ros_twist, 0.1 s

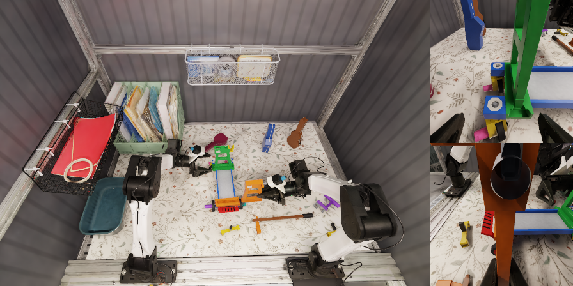R 248 -124 117, -4 96 -27, 100 4 0, 10. L 433 87 69, 7 -97 -25, -100 -6 -2, 79. Camera -107 67 894, 63 -1 -78, -2 -100 0

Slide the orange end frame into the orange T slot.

right_twist: {linear: {x: 0.000, y: 0.000, z: 0.000}, angular: {x: 0.00, y: 0.00, z: 0.00}}
right_gripper: {position: 0.000}
left_twist: {linear: {x: -0.010, y: -0.030, z: -0.010}, angular: {x: 0.00, y: 0.00, z: 0.00}}
left_gripper: {position: 0.080}
